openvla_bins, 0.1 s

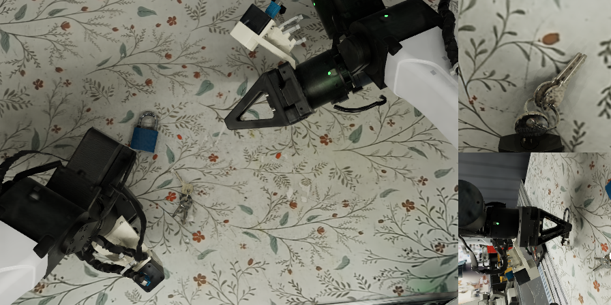R 11 -40 607, -88 41 22, 21 -9 97, 20. L -161 92 709, 10 13 99, -74 68 -2, 32. Camera 760, 3 -16 -99

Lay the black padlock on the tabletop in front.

128 128 128 128 128 128 53 130 128 127 129 129 128 0
